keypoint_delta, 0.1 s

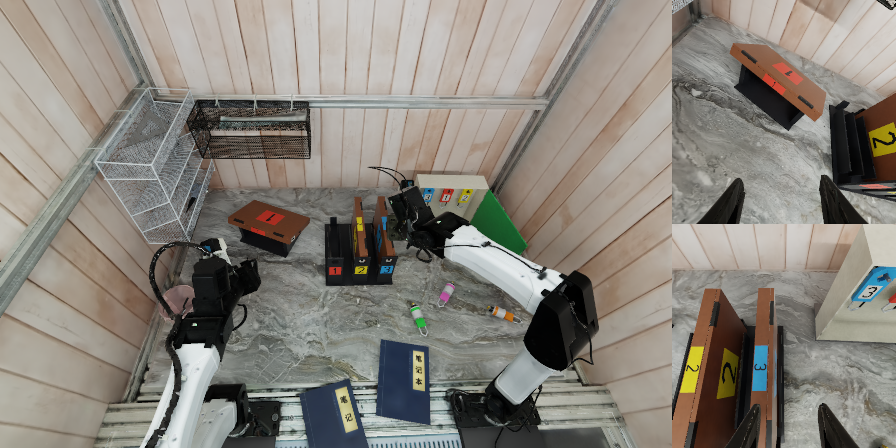R 186 666 535, 0 70 71, 100 -2 2, 42. L -219 679 401, 4 51 86, 91 -38 18, 53. Camera 878, 1 78 62, 100 -1 0

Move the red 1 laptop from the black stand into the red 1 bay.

R535494522493455535502456535 L503516522478470514501489506
